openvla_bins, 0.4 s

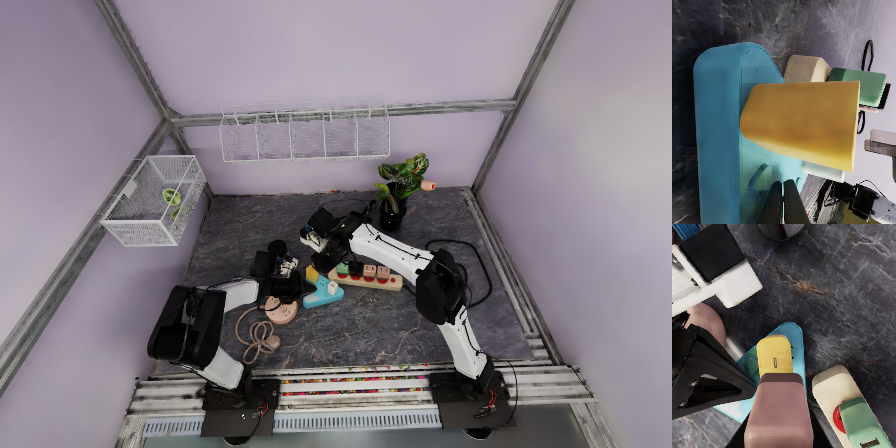R -47 134 869, -35 50 79, 65 -48 59, 26. L -77 210 890, 80 19 57, 54 -64 -55, 0. Camera 876, -3 -62 -78

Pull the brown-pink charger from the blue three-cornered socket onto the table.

122 102 154 144 115 133 0 128 128 128 127 128 128 0
